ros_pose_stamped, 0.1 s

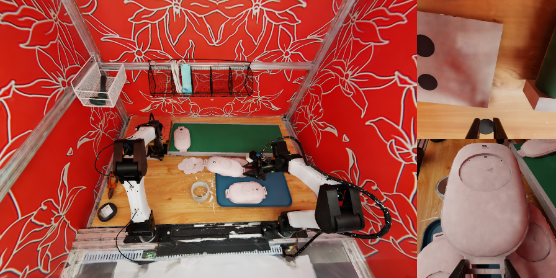R 241 -147 129, 14 84 -53, 98 -20 -7, 37. L 383 301 31, 2 0 -100, 6 -100 1, 16. Camera -150 61 856, 63 -4 -78, -3 -100 2
right_pose: {position: {x: 0.2407, y: -0.1469, z: 0.1292}, orientation: {x: -0.689, y: -0.540, z: -0.356, w: 0.327}}
right_gripper: {position: 0.0368}
left_pose: {position: {x: 0.3826, y: 0.3006, z: 0.0314}, orientation: {x: 0.999, y: 0.032, z: 0.011, w: 0.002}}
left_gripper: {position: 0.0157}

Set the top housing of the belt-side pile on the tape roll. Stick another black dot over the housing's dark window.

right_pose: {position: {x: 0.2409, y: -0.1222, z: 0.1393}, orientation: {x: -0.723, y: -0.482, z: -0.411, w: 0.277}}
right_gripper: {position: 0.0241}
left_pose: {position: {x: 0.3748, y: 0.2919, z: 0.0674}, orientation: {x: 0.997, y: 0.054, z: 0.062, w: 0.001}}
left_gripper: {position: 0.0115}
